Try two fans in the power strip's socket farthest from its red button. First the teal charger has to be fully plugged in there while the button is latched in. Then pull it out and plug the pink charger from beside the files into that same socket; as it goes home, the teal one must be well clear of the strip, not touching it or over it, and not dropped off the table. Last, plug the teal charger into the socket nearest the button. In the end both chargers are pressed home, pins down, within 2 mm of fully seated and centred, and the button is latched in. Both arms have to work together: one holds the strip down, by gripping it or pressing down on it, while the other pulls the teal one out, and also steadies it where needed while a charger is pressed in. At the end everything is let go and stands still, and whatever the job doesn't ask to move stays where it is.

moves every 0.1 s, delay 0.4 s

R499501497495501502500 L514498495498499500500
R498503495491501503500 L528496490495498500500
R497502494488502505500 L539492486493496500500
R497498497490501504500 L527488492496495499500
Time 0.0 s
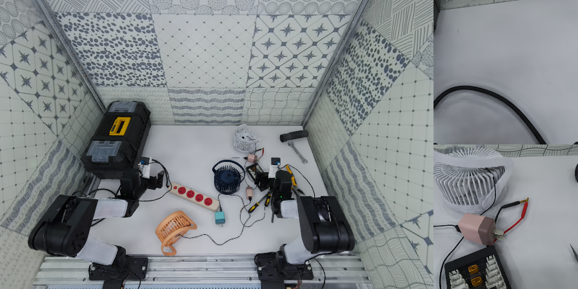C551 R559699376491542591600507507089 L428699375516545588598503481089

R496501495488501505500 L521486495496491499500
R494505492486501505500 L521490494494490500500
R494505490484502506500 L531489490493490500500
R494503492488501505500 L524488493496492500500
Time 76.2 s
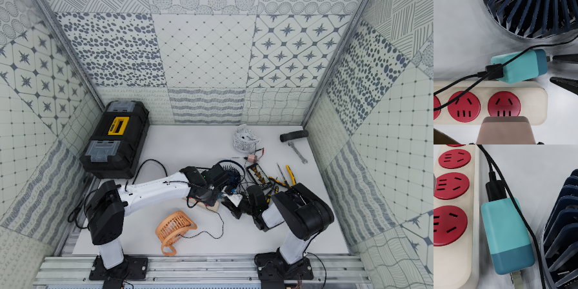C551 R508716344425551541550503587018 L492696339510596525591501459040

R497497510502503500500
R500498509501503500500
R500498508
R500498508501502500494
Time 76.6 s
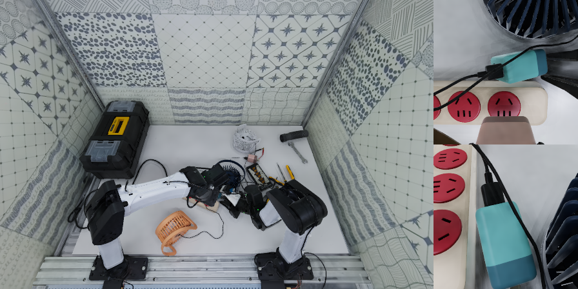C551 R506717346425551542550503586018 L492696339510596525591501459040

R500498508501502500494
R500499507501502500491
R501500504500502500493
R502501501500501500495
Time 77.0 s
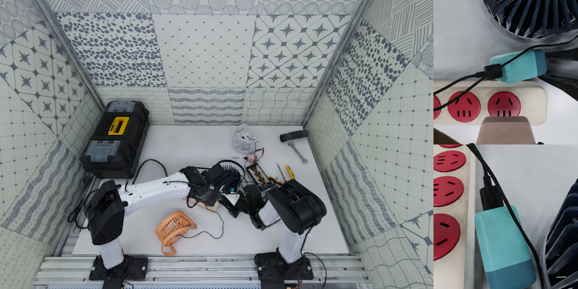C551 R506716346425551542551503586016 L492696339510596525591501459040

R501501501500501500495
R501501500500501500495
R501501500500500500495
R501501500500500500504
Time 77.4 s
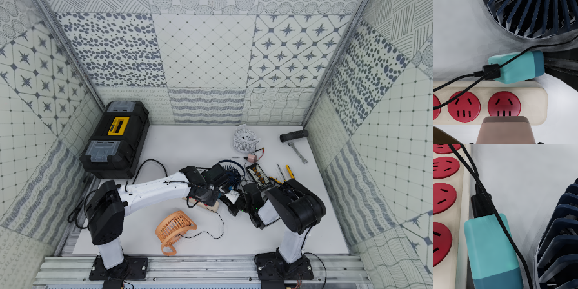C551 R506716348425550544552502586006 L492696339510596525591501459040

hold
hold
hold
hold
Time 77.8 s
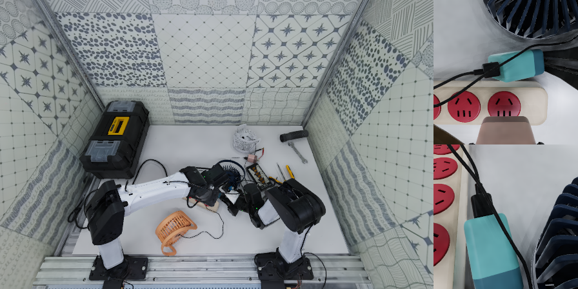C551 R506716348425550544552502585006 L492696339510596525591501459040

hold
R500501498
R500501498
R500501498
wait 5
R505496496
R510491493
R515486488
R518481488
R520477487501499501500
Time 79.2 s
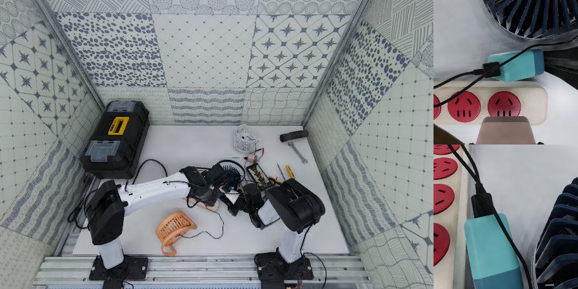C551 R506716348425549545552502585006 L492696339510596525591501459040

R521477484500499502500
R524480480497501505500
R526482478495502507500
R529483479492505511500
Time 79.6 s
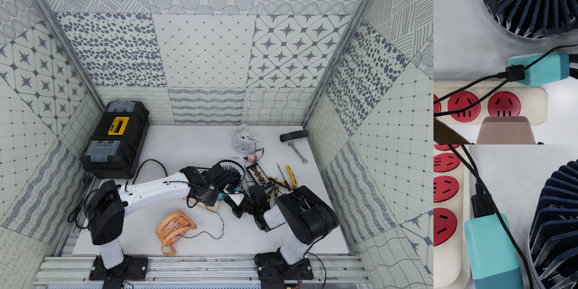C551 R512712345427550546554502584006 L492696339510596525591501459040

R531482480490507514500
R529482484490507516500
R524484486490506516500
R517487487491503514500
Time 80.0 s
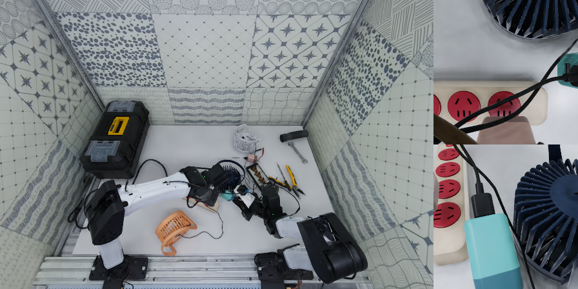C551 R523705340428547551560506580006 L492696339510596525591501459040

R506491488493500511500
R503491489494499510500
R504490491496500509500
R506488493497501509500
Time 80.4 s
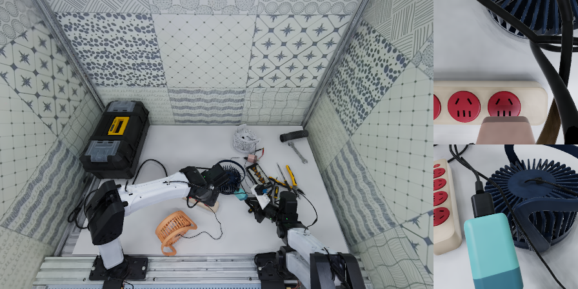C551 R534701338429541558568518571006 L492696339510596525591501459040

R506487495498501508500
R503489495498500507500
R503488496499500507500
R503487497500500507500
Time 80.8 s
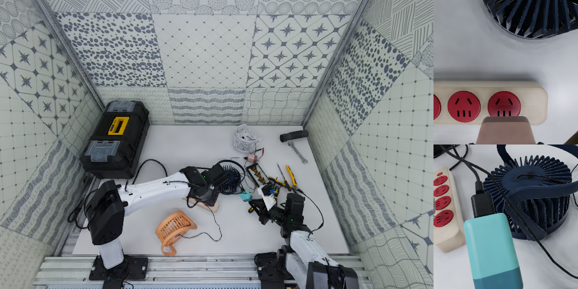C551 R537699337429539558569526567006 L492696339510596525591501459040

R504486498500500507500
R501487498500499505500
R499488499501498504500
R497487500503497502500
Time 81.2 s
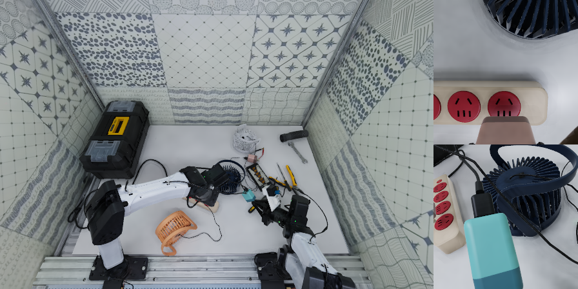C551 R539698336429537560570532564006 L492696339510596525591501459040

R498487501503497502500
R498487502503498502500
R499487503504498501500
R499488503504498501500
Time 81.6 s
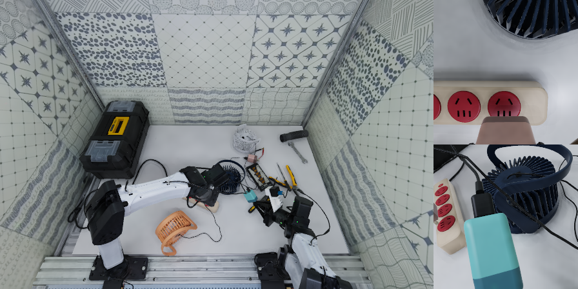C551 R540699334428536560570536562006 L492696339510596525591501459040

R499492502503499501500
R499496500
hold
hold
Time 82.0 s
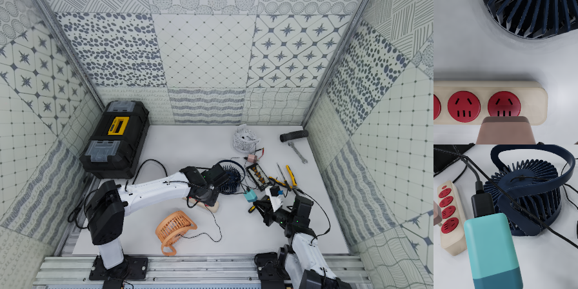C551 R540696335427534559568535564006 L492696339510596525591501459040

hold
hold
hold
hold
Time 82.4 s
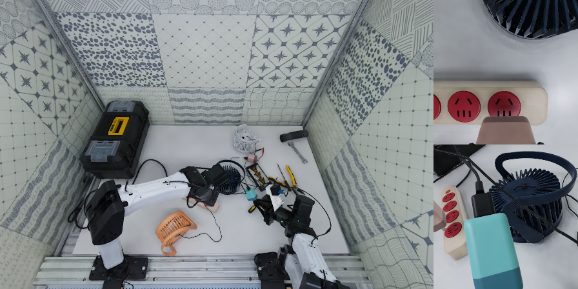C551 R540695335427533560568534565006 L492696339510596525591501459040

hold
hold
hold
hold
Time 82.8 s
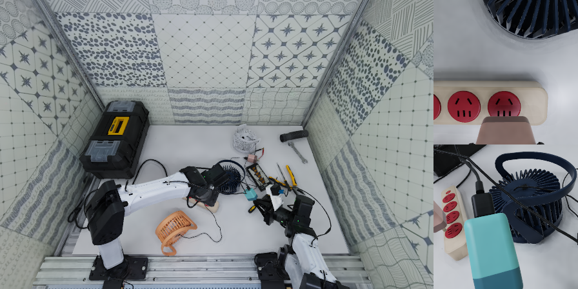C551 R540695335427533560568535565006 L492696339510596525591501459040

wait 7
L501503500
L501506500500500499490
L502508500
L500510501
L500510503
L500508503
L499506502
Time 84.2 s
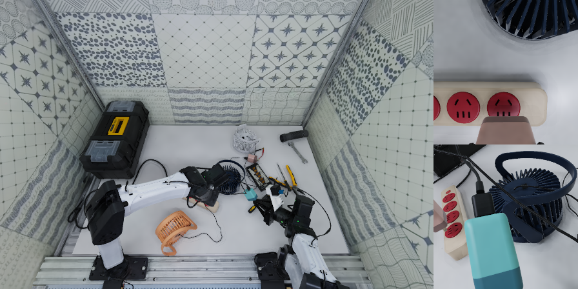C551 R540695335427533560568535565006 L492697339510596525591501459040

L499504501
L499503501
L499503501
L499503501
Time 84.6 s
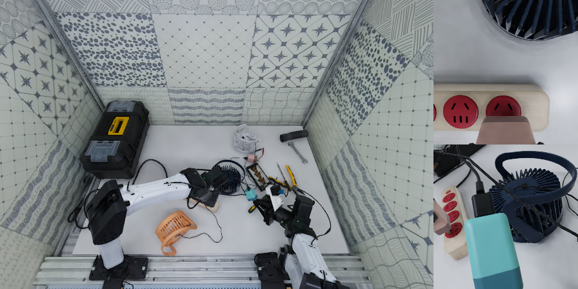C551 R540695335427533560568535565006 L492698340510596525591501460040

L499503500
L499502499
L500502499
hold
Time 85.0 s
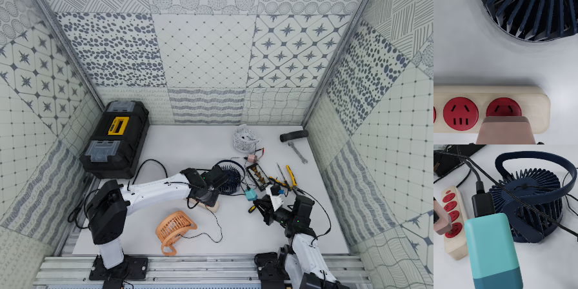C551 R540695335427533560568535565006 L492699340510596526591501460040

hold
hold
hold
hold
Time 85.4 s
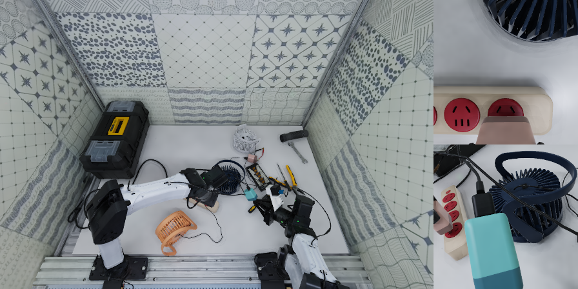C551 R540695335427533560568535565006 L492699340510596525591501459040

L500503499
L500506499499499501490
L499505499
L500506499499500501490
L500506500499499501490
L500505500
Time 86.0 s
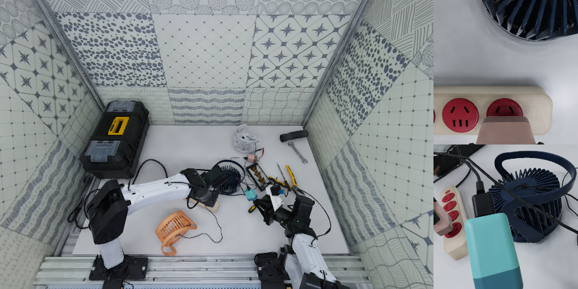C551 R540695335427533560568535565006 L492700340510596525591501459040

L500504500
L500503499
L500503499
L500503500
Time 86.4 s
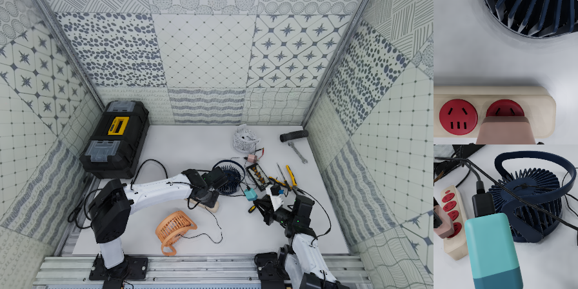C551 R540695335427533560568535565006 L492701340509597524591501459040

L500503499
L500503499
L500503499
L500503499
L498506498498500501490
L497508497498500502490
L496511496497500503490
L495514494497500503490
L493515493496500504490
L492516492496500505490
L491518491495500505490
L490519490494500506490
L488521489494500507490
L487522488493500507490
L487522487493500507490
L486522487493500507490
L484524486492500508490
L483525485492500509490
L482527484491500510490
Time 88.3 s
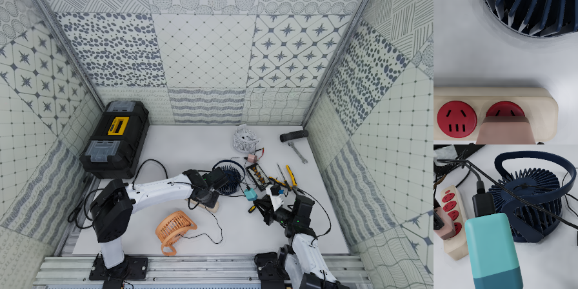C551 R540695335427533560568535564006 L492703340509597523591502459040

L481529483491501510490
L480530482490501511490
L478532480490501511490
L478532480490501511490
L478532481490501511490
L479532481489501512490
L479532481489501512490
L479532481489501512490
L479532481489500512490
L479532481489501512490
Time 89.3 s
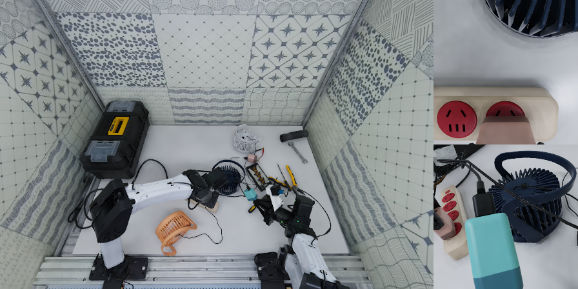C551 R540695335427533560568535564006 L492703340509597523591502459040

L479532481489501512490
L484523486492500509490
L490515490495500506490
L495507495497500503490
L500499500500500500490
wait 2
L499500498499500501526
L499501498499500501526
L499500498499500501523
L500496499
L500494499
L501494500
L501494500
L502494500
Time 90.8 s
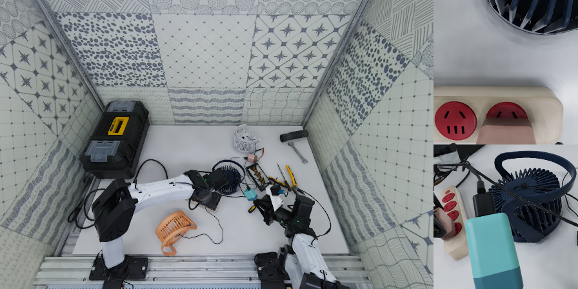C551 R540695335427533560568535564006 L492704340507597522591503459064

L501479498
L500464496
L500449495
L498440493
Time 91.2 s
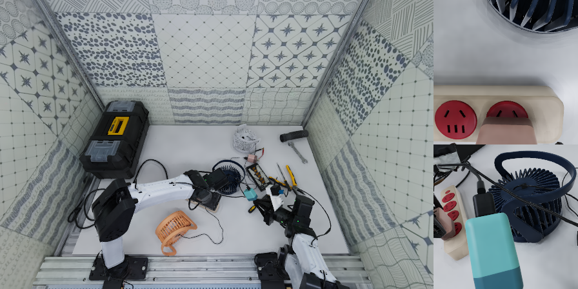C551 R540695335427533560568535564006 L491704339507597522591503459064

L498441490499500496500
L497447488496500496500
L499459490491500493500
L502468493488499490500
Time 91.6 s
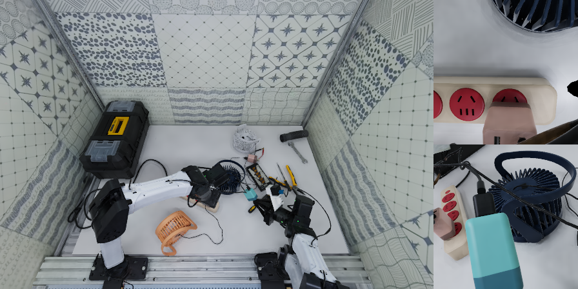C551 R540695335427533560568535564006 L491693339508597522592502460064

L506477495484499485492
L508480499482498482492
L513481499481499480492
L517481499481500478500
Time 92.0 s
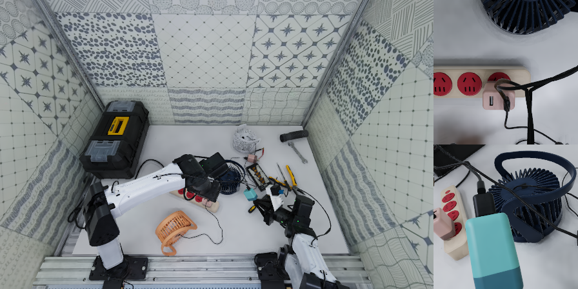C551 R540695335427533560568535564006 L493678337515597517591493460064

L521482498481501477494
L521485498480501477500
L518491498486502483500
L515495498491503489500
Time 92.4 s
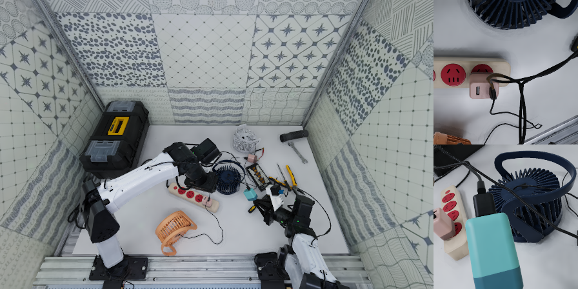C551 R540695335427533560568535564006 L494672339531595502590471469053

L513498498496503493500
L510499500498502495500
L508501501499502497500
L508501502500502497500
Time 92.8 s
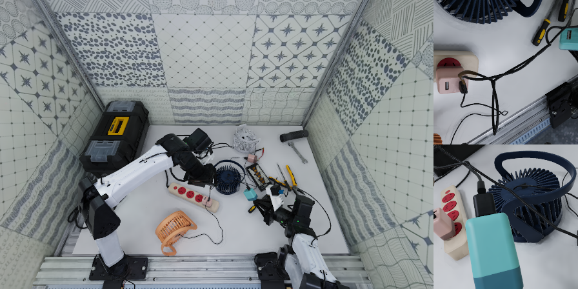C551 R540695335427533560568535564006 L496668339546588489585452476050

L507502503
L505501503
L503499502
hold
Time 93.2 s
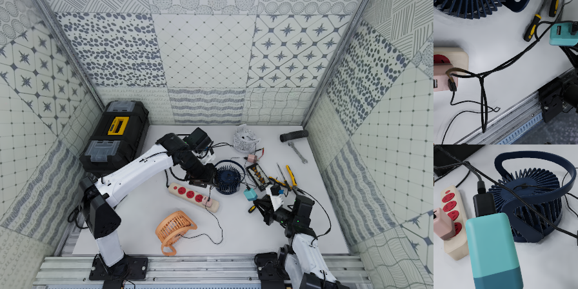C551 R540695335427533560568535564006 L498668338548586486583450477050

hold
hold
hold
hold
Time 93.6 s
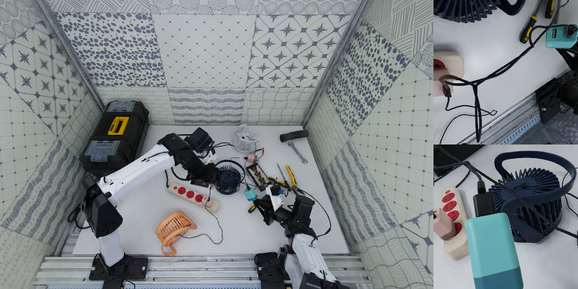C551 R540695335427533560568535564006 L499668339550586486582448476050

L514500497497500496500
L529500495493500492500
L531500495492500492500
L536503492491500490500
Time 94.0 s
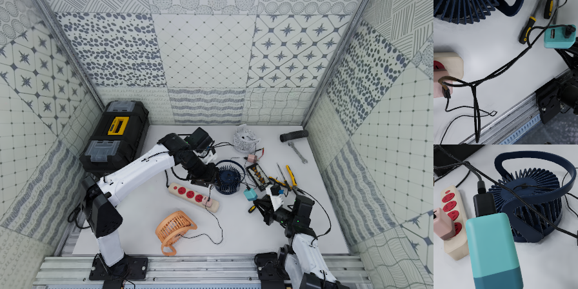C551 R540695335427533560568535564006 L499668339550586486582448475050

L537504491490499489500
L529502493492499491500
L526508495492499493500
L522511496493499494500
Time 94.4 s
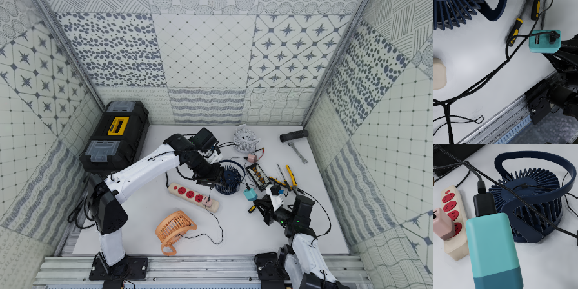C551 R540695335427533560568535564006 L507669339555581481578442477050

L521513497494499494500
L515510496495499496500
L512512495495499497500
L510512495495499498500
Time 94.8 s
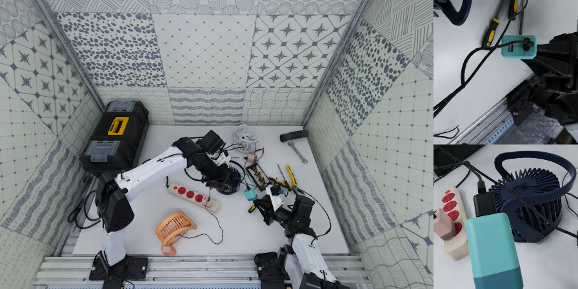C551 R540695335427533560568535564006 L515671338562575477573434481050

L509514494494499499500
L509515494494499499500
L508515494494500500500
L508514494495500500500
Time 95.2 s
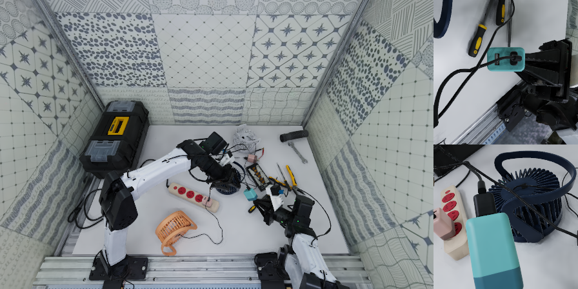C551 R540695335427533560568535564006 L519672338566571476569430482050

L508513494495500499500
L506509494496499499500
L504507494496499500500
L501507494496499501500
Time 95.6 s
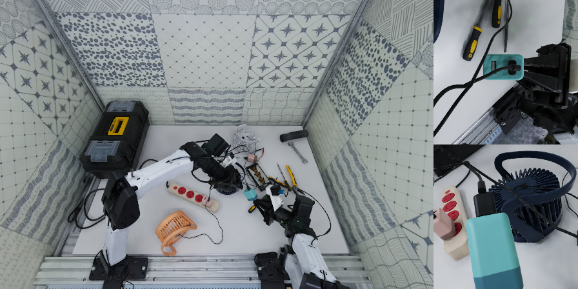C551 R540695335427533560568535564006 L521675339567570474568429484050

L500507494497500501500
L500507494497500501500
L500507493497500502500
L500506494497500502500
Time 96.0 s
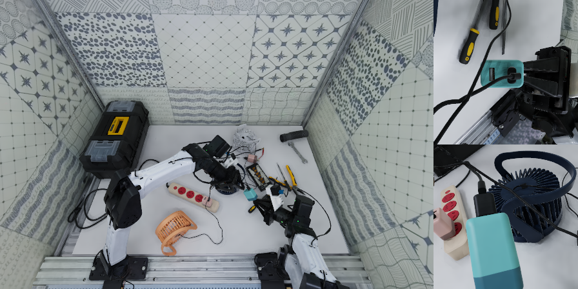C551 R540695335427533560568535564006 L523676339568568473567427484050

L500504496
L499504498
L498503499
L498502499
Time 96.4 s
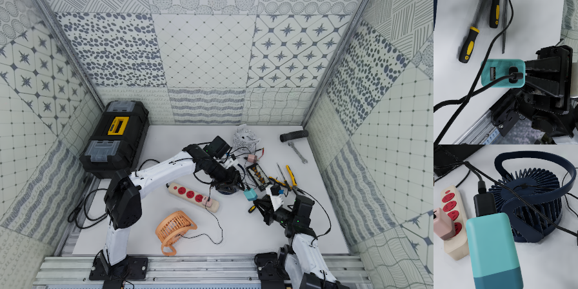C551 R540695335427533560568535564006 L523677338568568473567427485050

hold
hold
hold
hold
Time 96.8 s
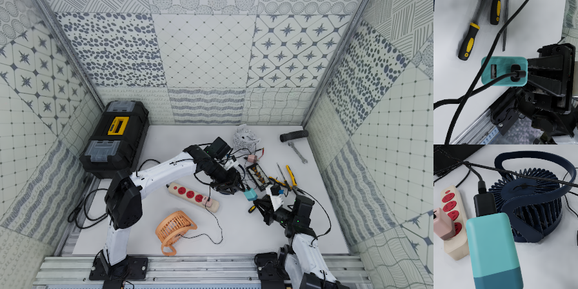C551 R540695335427533560568535564006 L523677337567568472567428486049

hold
hold
hold
hold
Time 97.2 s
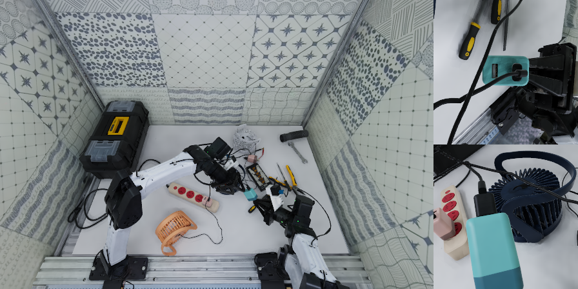C551 R540695335427533560568535564006 L523678337567568471568428486049

hold
L506505503501500499500
L512510505502501498500
L517513508502502498500
L521513510502502497500
L523507512503502496500
L523500513504501495500
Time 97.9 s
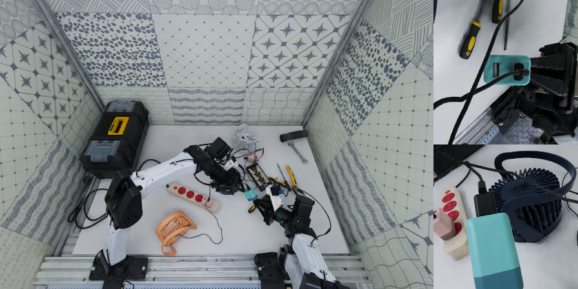C551 R540695335427533560568535564006 L523679337567569471568428486049

L518494511505501495500
L517494508504501495500
L516496506504501496500
L517498506504501496500
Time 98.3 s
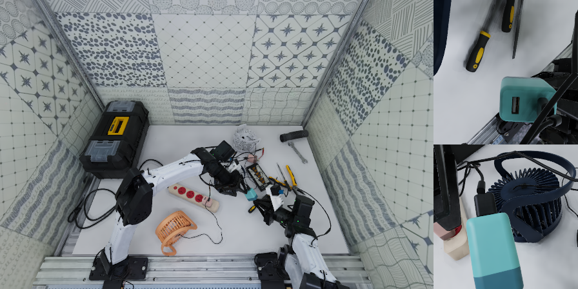C551 R540695335427533560568535564006 L527686339565569469569429487049

L514498505503501496500
L514499503503501497500
R499498500 L515501502503500497500
R499498500 L516502502503500497500
